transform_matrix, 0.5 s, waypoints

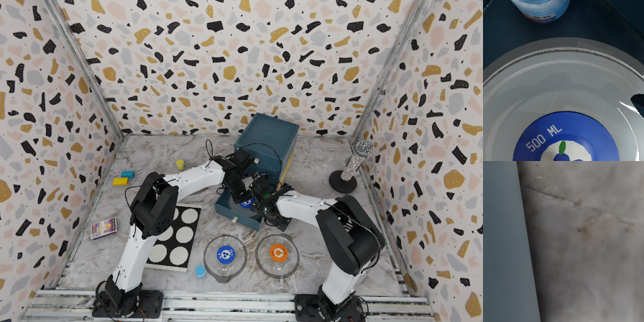R 304 -143 24, 36 -5 -93, -52 -84 -15, 94. L 363 -50 45, 11 -34 -93, -95 -32 0, 0. Camera -139 -43 866, 64 1 -77, 2 -100 0
right matrix: 0.776 -0.521 0.356 0.304 -0.539 -0.840 -0.053 -0.143 0.327 -0.151 -0.933 0.024; gripper: 0.094
left matrix: 0.298 -0.948 0.112 0.363 -0.884 -0.319 -0.341 -0.050 0.359 0.003 -0.933 0.045; gripper: 0.000

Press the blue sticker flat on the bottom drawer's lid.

right matrix: 0.791 -0.518 0.326 0.299 -0.528 -0.847 -0.063 -0.145 0.309 -0.122 -0.943 0.018
left matrix: 0.299 -0.948 0.112 0.365 -0.887 -0.319 -0.334 -0.049 0.352 0.001 -0.936 0.030
